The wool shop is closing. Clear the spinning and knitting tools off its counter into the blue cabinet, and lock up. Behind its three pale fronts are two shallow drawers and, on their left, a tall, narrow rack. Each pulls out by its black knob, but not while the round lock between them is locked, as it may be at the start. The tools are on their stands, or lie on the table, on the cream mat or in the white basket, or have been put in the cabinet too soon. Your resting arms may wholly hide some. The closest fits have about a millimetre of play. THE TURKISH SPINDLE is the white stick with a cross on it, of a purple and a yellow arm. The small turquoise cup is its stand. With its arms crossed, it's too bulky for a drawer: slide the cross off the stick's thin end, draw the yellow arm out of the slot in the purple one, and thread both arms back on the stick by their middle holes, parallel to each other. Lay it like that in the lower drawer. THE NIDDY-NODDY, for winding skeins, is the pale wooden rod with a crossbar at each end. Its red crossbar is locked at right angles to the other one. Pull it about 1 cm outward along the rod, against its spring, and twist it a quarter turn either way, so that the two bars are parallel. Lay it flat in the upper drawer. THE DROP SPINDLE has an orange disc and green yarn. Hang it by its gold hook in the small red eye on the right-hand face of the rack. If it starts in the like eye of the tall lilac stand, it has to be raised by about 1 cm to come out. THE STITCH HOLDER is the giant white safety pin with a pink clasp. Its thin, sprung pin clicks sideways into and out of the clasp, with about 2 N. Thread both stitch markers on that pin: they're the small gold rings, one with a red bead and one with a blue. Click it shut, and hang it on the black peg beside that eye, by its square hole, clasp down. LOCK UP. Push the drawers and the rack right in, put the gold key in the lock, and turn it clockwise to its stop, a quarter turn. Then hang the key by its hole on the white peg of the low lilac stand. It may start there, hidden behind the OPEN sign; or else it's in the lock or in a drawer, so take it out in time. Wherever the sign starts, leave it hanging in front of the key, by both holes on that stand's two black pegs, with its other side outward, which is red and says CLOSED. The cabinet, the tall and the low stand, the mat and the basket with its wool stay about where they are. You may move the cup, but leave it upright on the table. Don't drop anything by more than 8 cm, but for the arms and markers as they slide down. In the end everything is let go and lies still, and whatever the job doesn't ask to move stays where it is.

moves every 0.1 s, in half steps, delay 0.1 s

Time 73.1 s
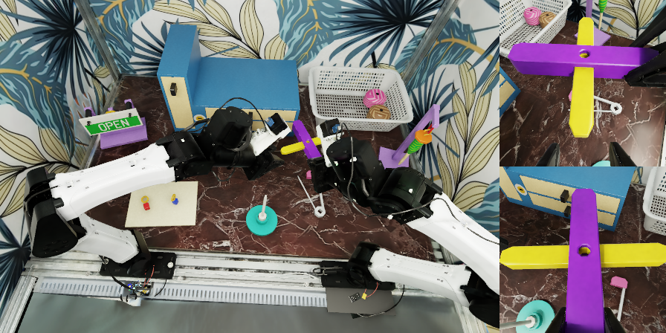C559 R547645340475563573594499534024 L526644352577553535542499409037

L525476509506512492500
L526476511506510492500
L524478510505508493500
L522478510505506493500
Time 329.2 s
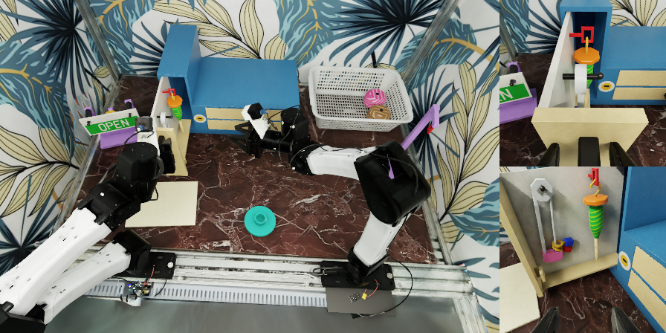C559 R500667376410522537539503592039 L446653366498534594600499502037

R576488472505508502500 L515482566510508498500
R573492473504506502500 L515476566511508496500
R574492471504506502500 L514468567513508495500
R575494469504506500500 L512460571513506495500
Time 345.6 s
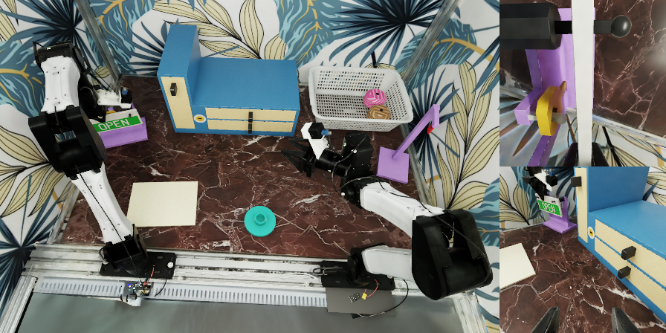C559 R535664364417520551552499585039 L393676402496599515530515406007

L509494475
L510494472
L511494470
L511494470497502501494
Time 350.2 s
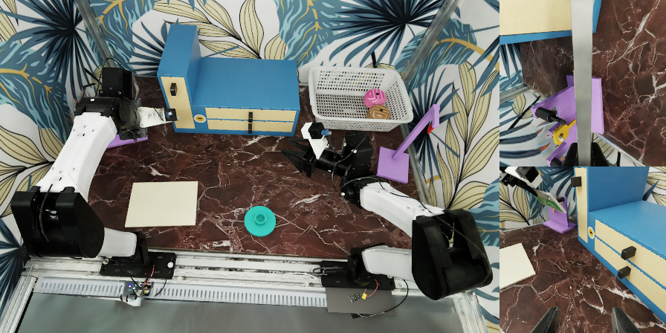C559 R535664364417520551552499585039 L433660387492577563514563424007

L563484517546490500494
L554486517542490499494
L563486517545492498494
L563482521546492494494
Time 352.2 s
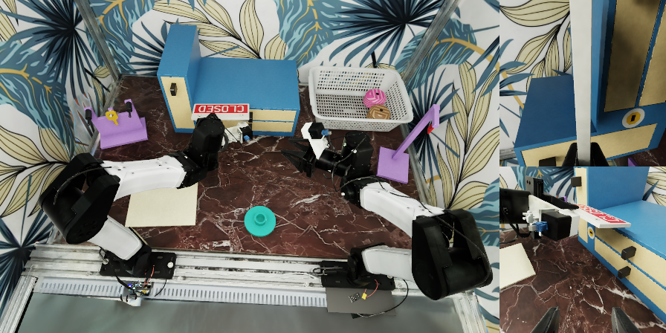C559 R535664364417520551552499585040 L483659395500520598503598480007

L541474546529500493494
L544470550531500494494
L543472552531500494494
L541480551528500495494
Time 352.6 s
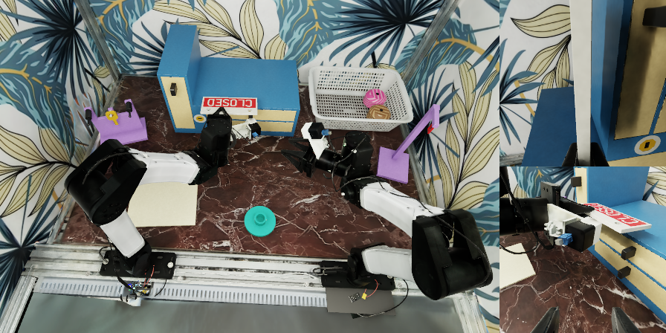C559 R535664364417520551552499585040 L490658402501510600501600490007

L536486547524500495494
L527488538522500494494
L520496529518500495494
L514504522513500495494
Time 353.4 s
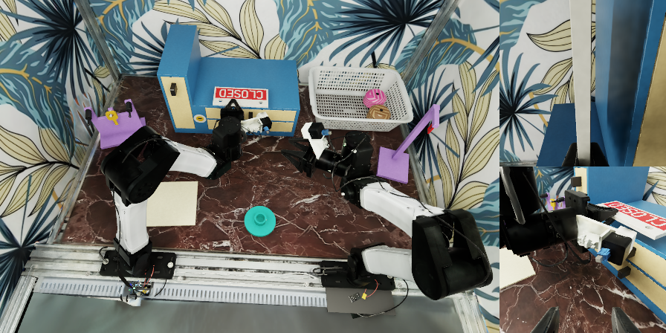C559 R535664364417520551552499585040 L497659409502500600499600500007

L500516509506500496494
L500520509504500495494
L499518508504500495494
L499514506504500495494
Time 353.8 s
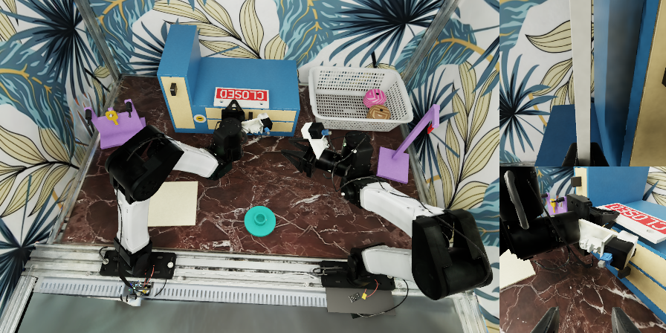C559 R535664364417520551552499585040 L498660410502499600498600501007

L498510505504500495494
L498510505504500495494
L498512505504500495494
L498512505504500495494
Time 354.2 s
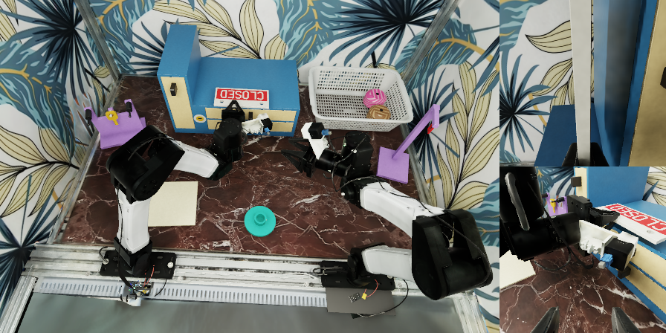C559 R535664364417520551552499585040 L498660410502498600499600502007

L498510505
L498504504
hold
hold
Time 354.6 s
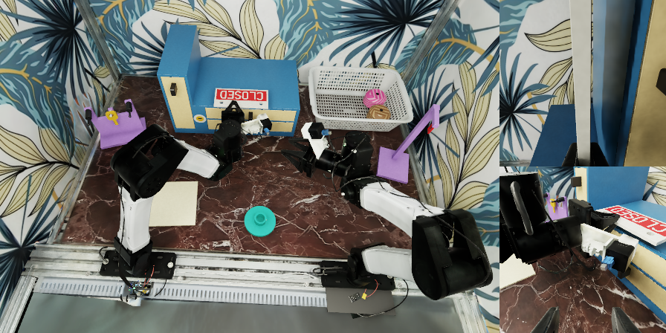C559 R535664364417520551552499585040 L497661411502497600500600503007

hold
L501506498
L500506500
L500504500
L500504500
L498506499
L500504500
L498508499
L498510499499500497494
L498520499
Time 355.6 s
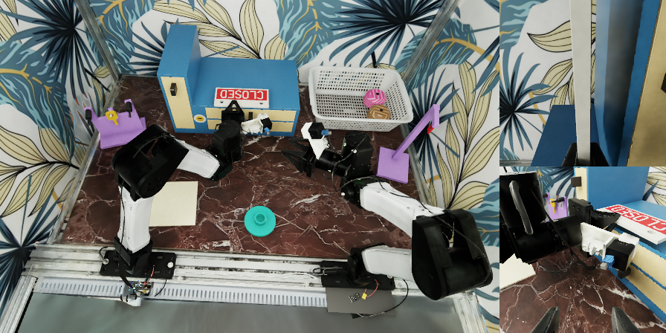C559 R535664364417520551552499585040 L497661411502496600501600503007

L498528499
L498530499
L496528498500500500494
L497516497
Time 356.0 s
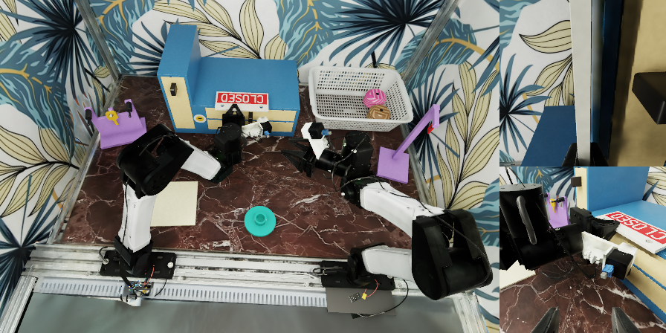C559 R535664364417520551552499585040 L498667411502498600500600502007

L496506498
L496504498
L496502498
L496502498
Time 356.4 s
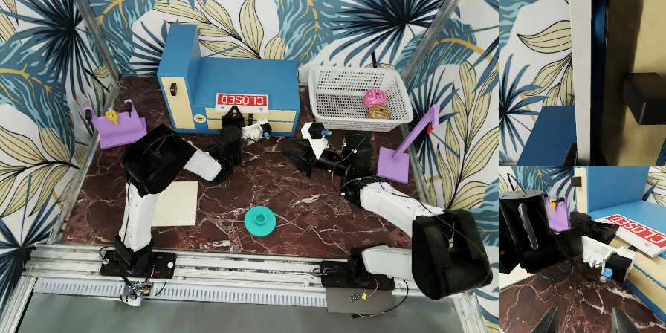C559 R535664364417520551552499585040 L498667411502497600501600503007

L496502498
L496502498500500500540
L497502497500500500540
L498502499500500500531
hold
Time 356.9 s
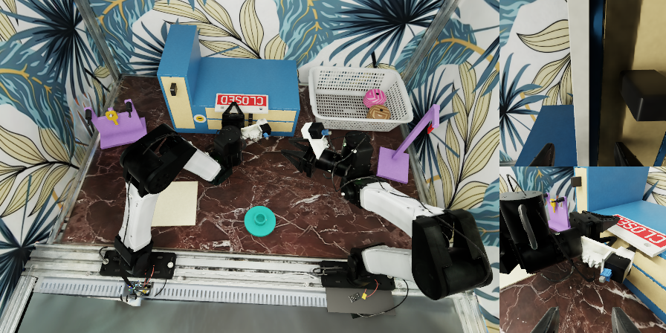C559 R535664364417520551552499585040 L497668410502497600501600503046

hold
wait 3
L500500496
L501500492
L501500483
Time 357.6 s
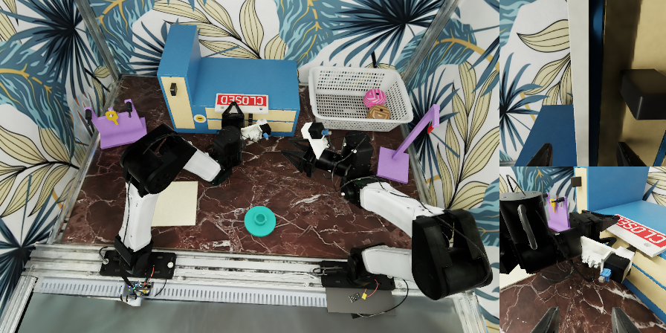C559 R535664364417520551552499585040 L497668410502497600501600503048

L500498476
L498496469
L501488463
L502478470504498495500
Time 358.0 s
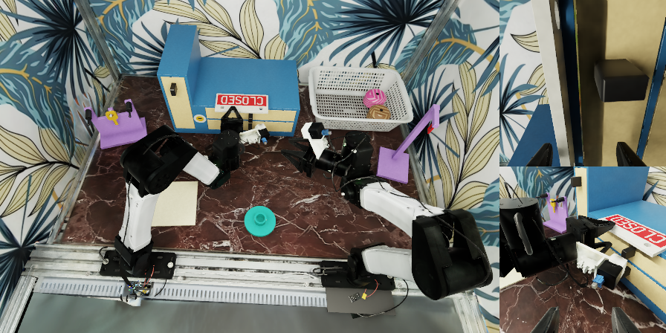C559 R535664364417520551552499585040 L497672407504500600499600500048

L501470474507496494500
L497464477508496492500
L496464474508496492500
L496464474507496494500
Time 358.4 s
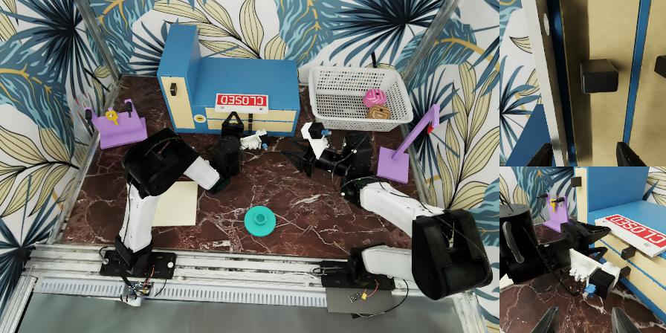C559 R535664364417520551552499585040 L497673404504500600498600500048

L498462475507496494500
L497464477507496494500
L496466479507496494500
L496466485506496496500
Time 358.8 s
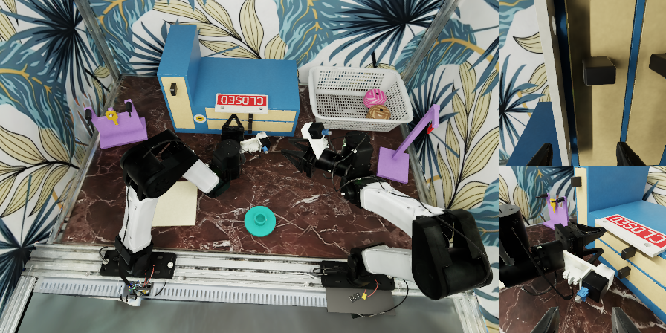C559 R535664364417520551552499585040 L497673401504500600499600500048

L496466489506496496500
L497466492506496496500
L497468492506496496500
L497468492504498495500
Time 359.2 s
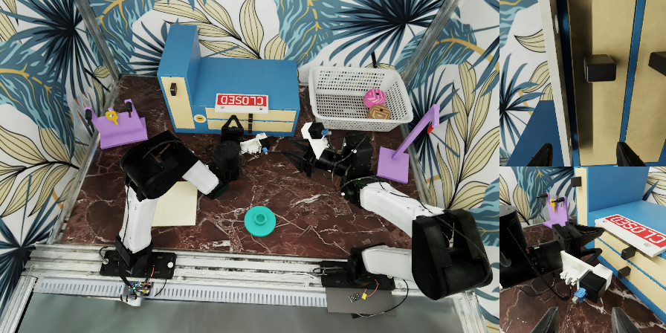C559 R535664364417520551552499585040 L497672401503499600499600501048

L497470492504498495500
L498474495
L499488497
hold
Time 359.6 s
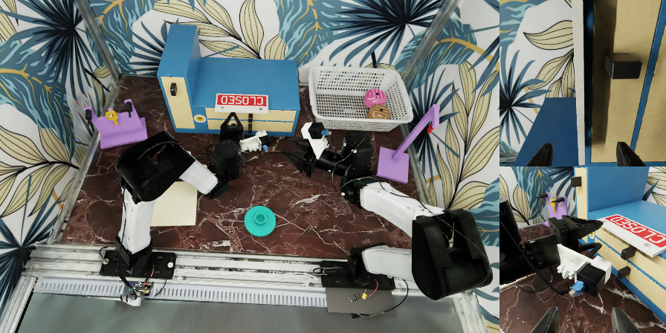C559 R535664364417520551552499585040 L497668400503497600502600503048

hold
hold
hold
hold
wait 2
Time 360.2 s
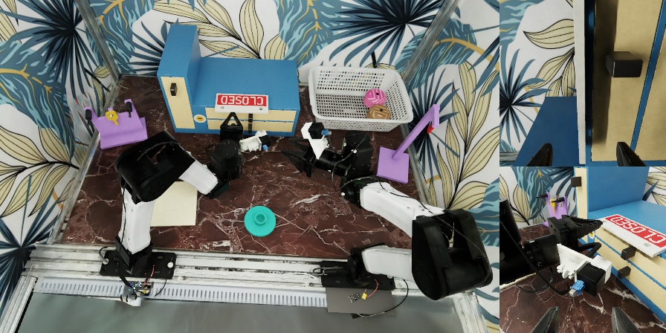C559 R535664364417520551552499585040 L497668400502497600501600503048

hold
hold
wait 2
L485508489496494500500
L470518478489488500500
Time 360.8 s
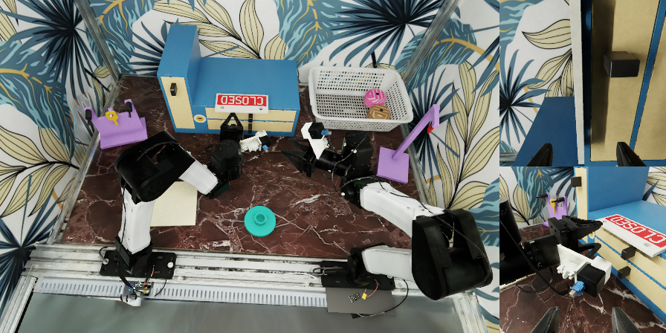C559 R535664364417520551552499585040 L496669399502498600501600502048

L448520464482482492500
L433518458477478483500
L419506465478472471500
L413500475479468463500
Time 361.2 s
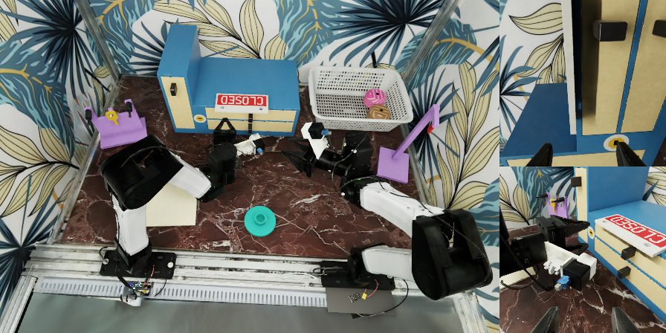C559 R535664364417520551552499585040 L488668394494506600507600494048

L407504488478466460500
L400512498476464461500
L396516502471464461500
L402516505471464461500
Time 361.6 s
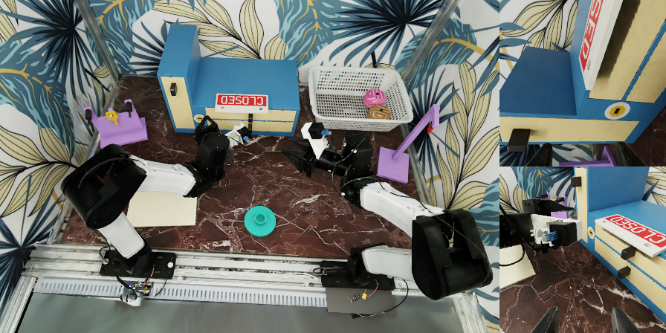C559 R535664364417520551552499585040 L473665393481517597529595489048

L411506504473466457500
L416502502474468456500
L416502498474470456500
L417502496474470456500
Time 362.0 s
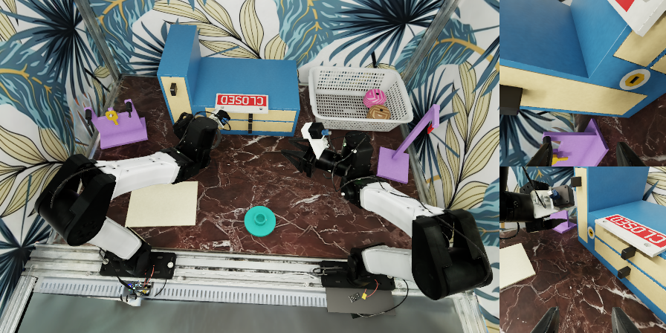C559 R535664364417520551552499585040 L457663395469532590550585487048

L418500492472470455500
L422500490473470453500
L423498486473472453500
L424500484473472453500
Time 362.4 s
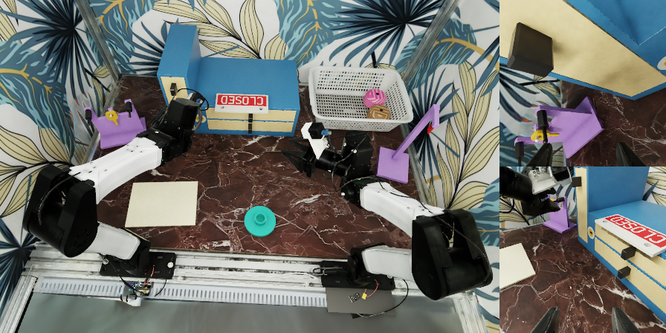C559 R535664364417520551552499585040 L441660395463547580570571490048

L425498482472472455500
L428496484473472453500
L430496485473472453500
L434498486473472453500
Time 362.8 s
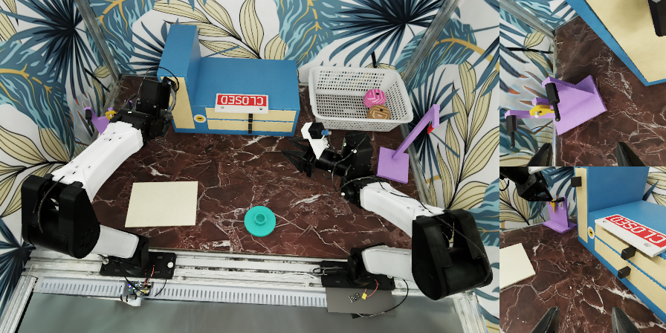C559 R535664364417520551552499585040 L426657393462562569585553498048

L436506492470474454500
L439514495468474453500
L442522498468476453500
L445526502469476451500
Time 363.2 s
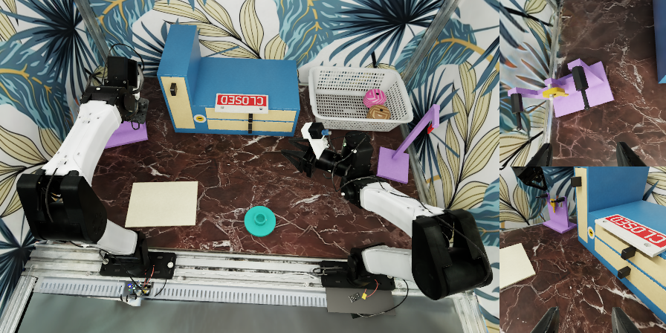C559 R535664364417520551552499585040 L413655394467576556593534509048

L444536513473476453500
L444544523476476455500
L461542520480482465500
L470546519482486470500
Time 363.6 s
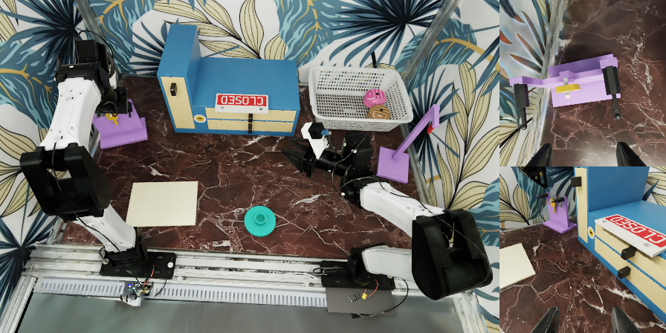C559 R535664364417520551552499585040 L401659397475586544596518520048

L477544518486488476500
L473542521487488479500
L474540519488488482500
L478534516491490485500
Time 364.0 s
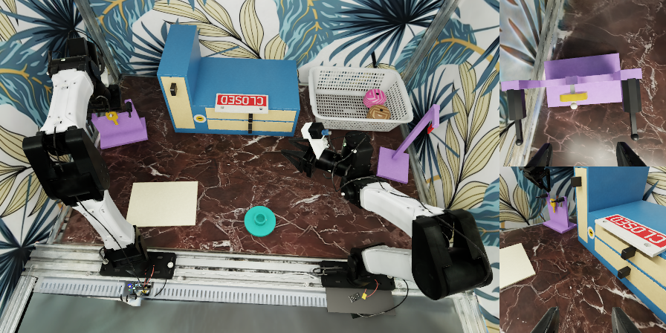C559 R535664364417520551552499585040 L397665400480590538596510525048

L487526510494494489500
L490524507493496490500
L490524509493496490500
L488526512493496490500
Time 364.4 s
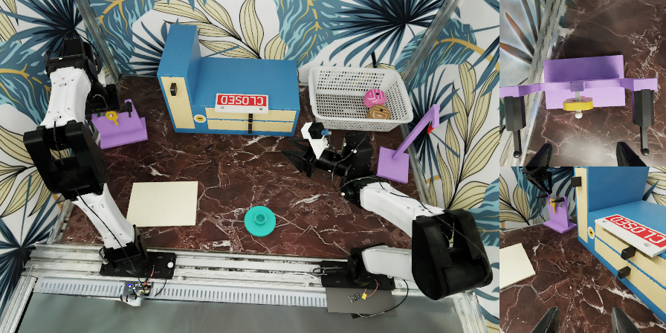C559 R535664364417520551552499585040 L395667401482591537596508527048

L485530509493494490500
L485528509492494492500
L487526510492494492500
L490522509494496493500
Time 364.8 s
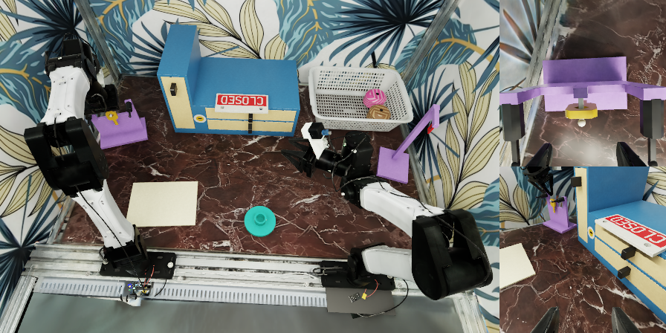C559 R535664364417520551552499585040 L394669402483592536596506529048

L494520504494498493500
L496516500494498493500
L496516500494498493500
L496516500493498495500
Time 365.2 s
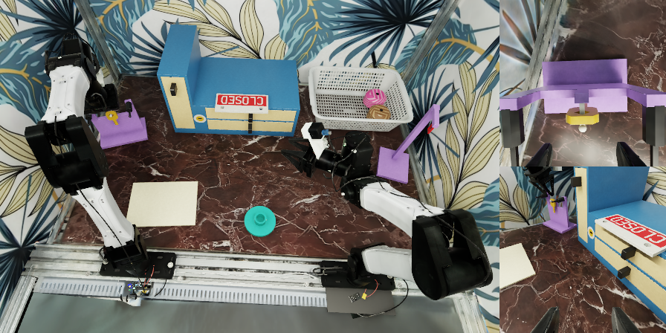C559 R535664364417520551552499585040 L393669403484592535596506529048

L496516500493498495500
L496516500495498496500
L498510499
hold
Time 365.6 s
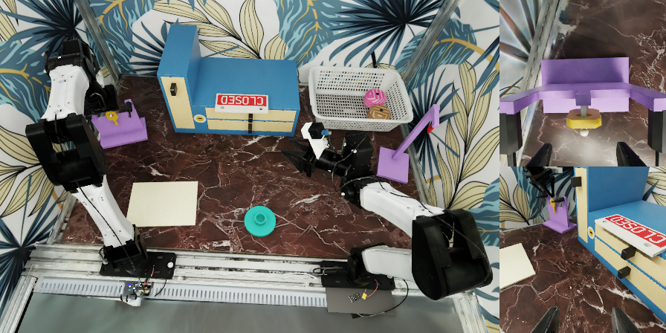C559 R535664364417520551552499585040 L393672403485593533595504530048

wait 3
L497508507
L495516515504500502500
L494530519
L494534519
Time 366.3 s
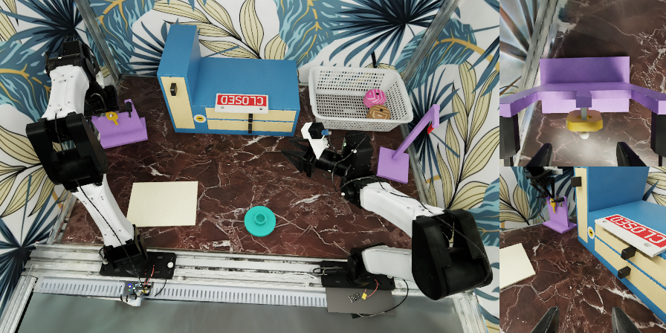C559 R535664364417520551552499585040 L392673404486593533595504530048

L496540514
L496536509
L497532507500500500500
L497528507
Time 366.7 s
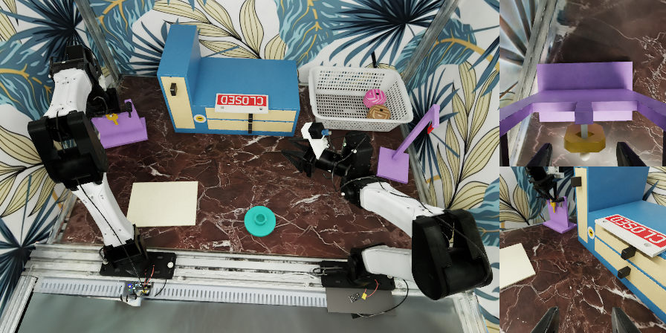C559 R535664364417520551552499585040 L392677405486593534595504530048

L498530505
L498532504498500499500
L499528502
L499524502
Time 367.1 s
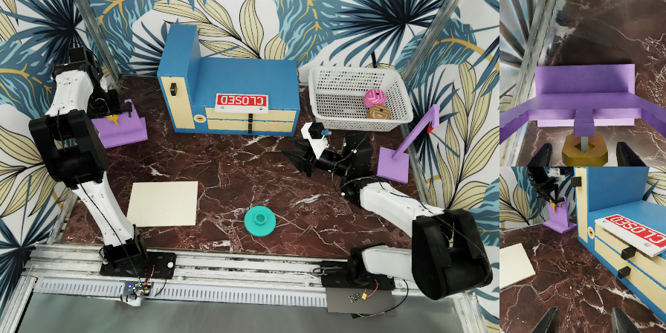C559 R535664364417520551552499585040 L392679406486593534595504530048

L499522502
L500520500
L500520500
L501518498
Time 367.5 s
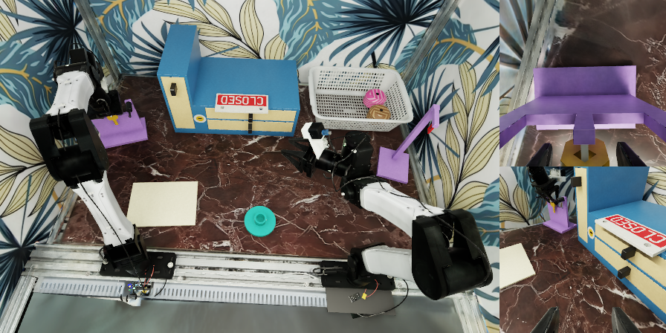C559 R535664364417520551552499585040 L391680406486593534595504530048

L501516498
L501516498
L501516498
L501514498
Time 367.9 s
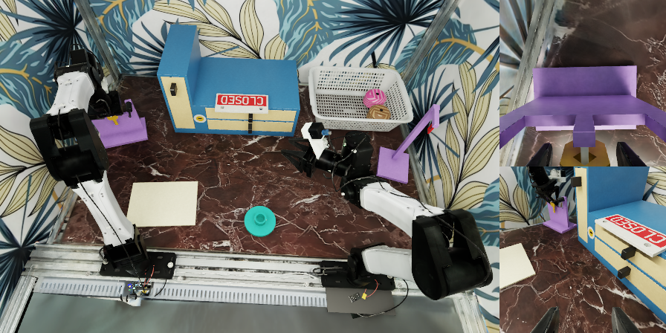C559 R535664364417520551552499585040 L391681406486593533595504530048

L500506500
hold
hold
L500500500500500500460
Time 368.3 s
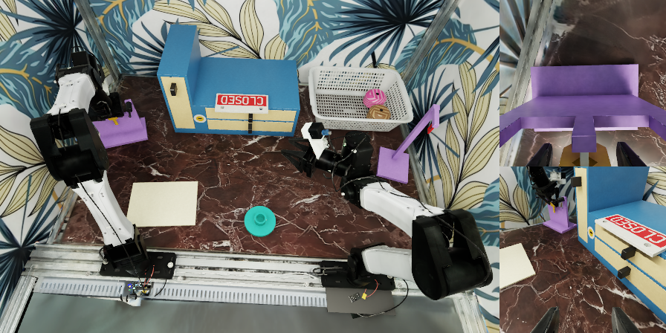C559 R535664364417520551552499585040 L391682406486593533595504530048

L500500500499500502460
L501500498499500502469
L501500498500500500469
L501500498500500500469
